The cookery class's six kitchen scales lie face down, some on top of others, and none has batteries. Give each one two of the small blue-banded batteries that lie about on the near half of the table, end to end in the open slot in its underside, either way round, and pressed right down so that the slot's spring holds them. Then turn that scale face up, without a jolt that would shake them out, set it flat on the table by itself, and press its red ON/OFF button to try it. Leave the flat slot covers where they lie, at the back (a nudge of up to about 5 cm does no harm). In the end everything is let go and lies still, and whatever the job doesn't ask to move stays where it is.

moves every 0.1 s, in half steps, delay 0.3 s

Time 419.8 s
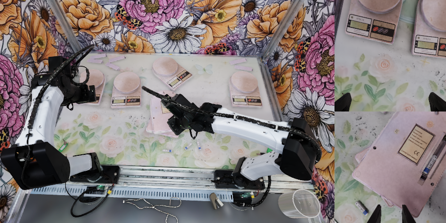C560 R507677339467586540573496568025 L412663362494591540599500515093

R471530444496458502505
R469538446498456504505
R471534456498462506500
R470540462498460506500
R468538474498462508500
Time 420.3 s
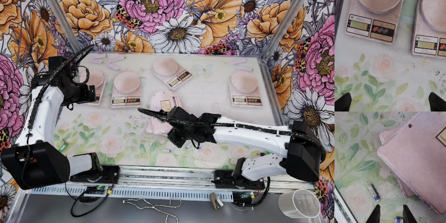C560 R505684328463588530557496582028 L412663362494591540599500515093

R468544474498460508500
R473534479498468506500
R475532485498468504500
R475526491498468506500
R480532493496468504500
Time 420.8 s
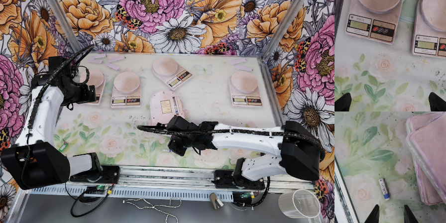C560 R504693321458588521540497592029 L412663362494591540599500515093

R484532493496472502500
R484526495496474504500
R484518495496478504500
R486518495494474504500
R488522495494468502500
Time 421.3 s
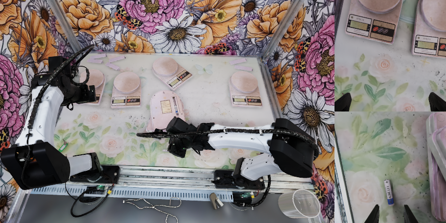C560 R503698320456589514526497596029 L412663362494591540599500515093

R488524495494462502500
R488518493494468502500
R486508493496476504500
R484500493496484506500
R484498495496488506500
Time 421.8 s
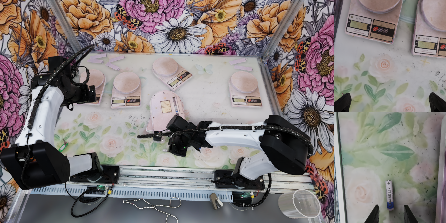C560 R503701320456589507514499599029 L412663362494591540599500515093

R484500497496490506500
R484500497496492506500
R486498499496494504500
R490498501
R492494502
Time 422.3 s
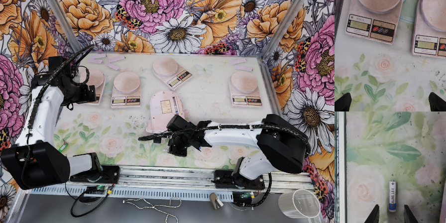C560 R503702319455589504507499600029 L412663362494591540599500515093

R496496502
hold
hold
hold
hold
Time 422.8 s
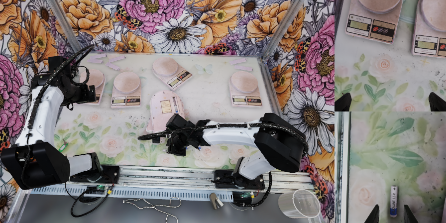C560 R501702319453588501505501600029 L412663362494591540599500515093

R498518504500506500500
R494534506500508500500
R496542506500508500500
R502542502500508498500
R506534500500506498500
R506526502502506500500
R516526497500506494500
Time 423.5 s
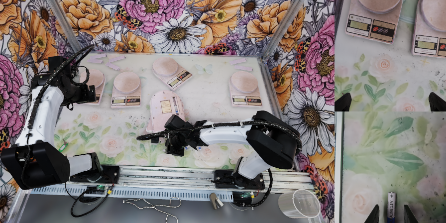C560 R500706320453588501506501600029 L412663362494591540599500515093

R528528492497506488500
R526524493497506488500
R526522493497506490500
R524522493497506490500
R524522493497506490500
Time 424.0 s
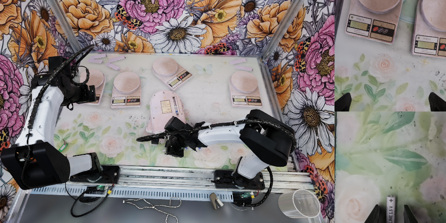C560 R499709320453588502506502600029 L412663362494591540599500515093

R524520493499506490500
R524520493499506490500
R524520495499504490470
R524520493497504490470
R523520489495502490489
R523520489495502490491
R523520489495502490491
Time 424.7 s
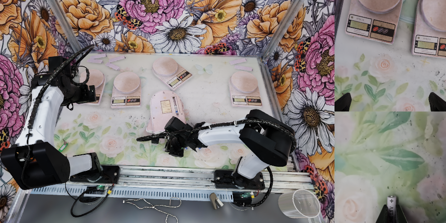C560 R500709321453588504508500600010 L412663362494591540599500515093

R523520489495502490491
R523518487495500490491
R523516487495500490491
R516490491498500494491
R506466496500500498491
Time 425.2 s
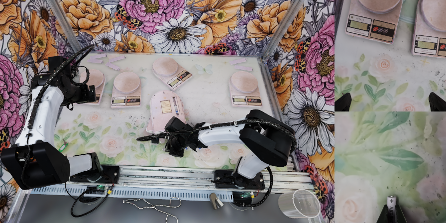C560 R499709321452588504509500600009 L412663362494591540599500515093

R506446496
R496424500
R486416507507514510491
R486422509511530513491
R493418510511542513491
R495408518511548513491
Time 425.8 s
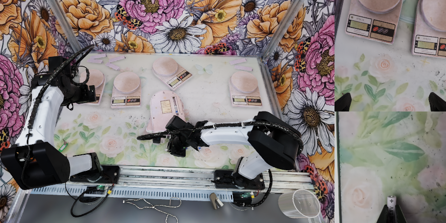C560 R502704320455589503510502600009 L412663362494591540599500515093

R500390544513554515491
R498370566515556517491
R499372594515556519491
R506386612515556517491
R515418617513552513491
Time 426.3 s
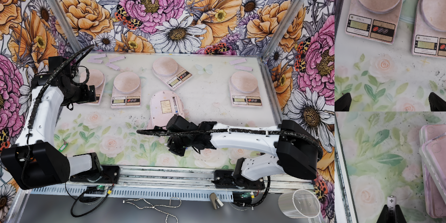C560 R501690321453586519532497595009 L412663362494591540599500515093

R514442609513544511491
R510460598511536509491
R506468598513534511491
R500464602517534515491
R494460607519534519491
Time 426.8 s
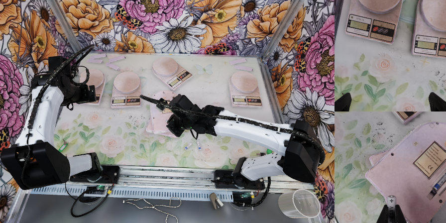C560 R503676340457582539561494579009 L412663362494591540599500515093

R492462611521534519491
R490464615521534521491
R492466615523534521491
R492470615523536521491
R492472611523534521491
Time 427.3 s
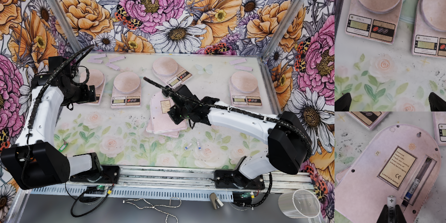C560 R507679356466580549576493564009 L412663362494591540599500515093

R490470605525532519491
R491466587523526519491
R490470571523526517491
R491472561523528517491
R491476555523528517491
